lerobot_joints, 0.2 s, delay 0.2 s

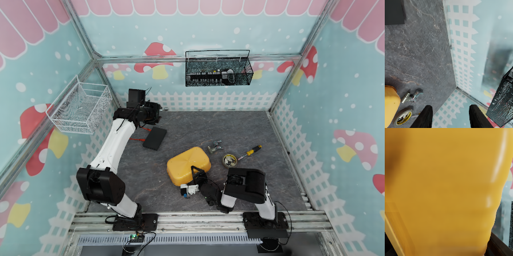R joints 72 119 27 75 42 -78, 230 27 51, 86 46 -22, 19 11 98, 68. L joints -8 92 94 -44 15 -87, 438 200 303, 68 -35 -64, 64 -14 75, 42. Camera -124 44 880, 62 -1 -78, -1 -100 0
{"right_j1.pos": 71.8, "right_j2.pos": 119.3, "right_j3.pos": 26.6, "right_j4.pos": 75.2, "right_j5.pos": 41.6, "right_j6.pos": -78.2, "right_grip.pos": 73, "left_j1.pos": -8.1, "left_j2.pos": 91.5, "left_j3.pos": 93.9, "left_j4.pos": -43.8, "left_j5.pos": 14.8, "left_j6.pos": -86.6, "left_grip.pos": 45}

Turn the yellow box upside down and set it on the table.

{"right_j1.pos": 70.9, "right_j2.pos": 113.3, "right_j3.pos": 27.9, "right_j4.pos": 63.2, "right_j5.pos": 39.8, "right_j6.pos": -76.1, "right_grip.pos": 94, "left_j1.pos": -8.1, "left_j2.pos": 91.5, "left_j3.pos": 93.9, "left_j4.pos": -43.8, "left_j5.pos": 14.8, "left_j6.pos": -86.6, "left_grip.pos": 46}
